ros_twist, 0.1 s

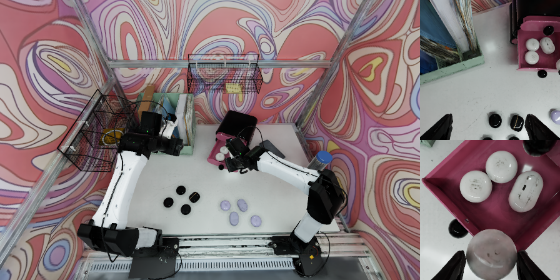R 339 -50 142, 48 16 -86, 35 -94 2, 50. L 330 217 316, 59 -25 -76, -38 -93 2, 73. Camera -127 67 881, 64 -1 -77, -1 -100 0

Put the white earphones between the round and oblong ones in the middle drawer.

right_twist: {linear: {x: 0.079, y: -0.014, z: -0.019}, angular: {x: -0.02, y: -0.01, z: -0.02}}
right_gripper: {position: 0.034}
left_twist: {linear: {x: -0.060, y: 0.051, z: 0.061}, angular: {x: 0.03, y: -0.15, z: -0.14}}
left_gripper: {position: 0.074}
